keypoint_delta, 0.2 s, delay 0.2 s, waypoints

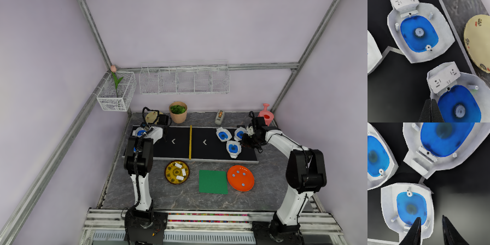R 349 817 505, -21 93 31, 94 28 -21, 26. L -222 821 594, -45 77 46, 44 -26 86, 2. Camera 894, -2 76 65, 100 3 0

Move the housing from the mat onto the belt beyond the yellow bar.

R500505501504502501496499503 L499504500500503495504501503
